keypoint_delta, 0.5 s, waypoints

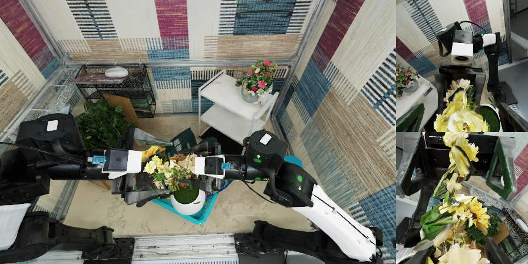R -40 388 206, -100 4 6, 3 -45 89, 60. L -71 333 176, 97 21 8, -2 41 -91, 91. Camera 893, -1 78 62, 100 1 0

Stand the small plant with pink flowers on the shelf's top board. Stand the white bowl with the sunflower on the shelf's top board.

R528490513499471577511505502 L438499494509477495500470502
